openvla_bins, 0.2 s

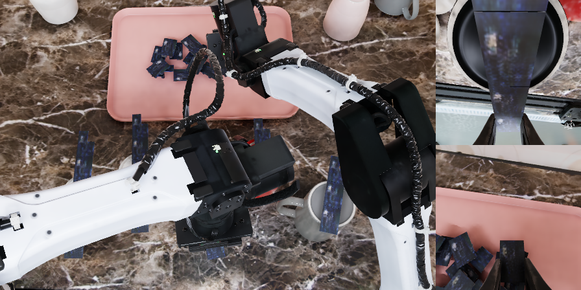R 19 -209 868, -16 -40 90, 98 -18 9, 26. L -6 143 666, 2 52 85, 99 -14 7, 25. Camera 787, 2 -38 -93

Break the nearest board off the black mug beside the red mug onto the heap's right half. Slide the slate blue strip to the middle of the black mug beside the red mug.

128 129 128 128 128 128 0 128 128 128 128 128 128 0
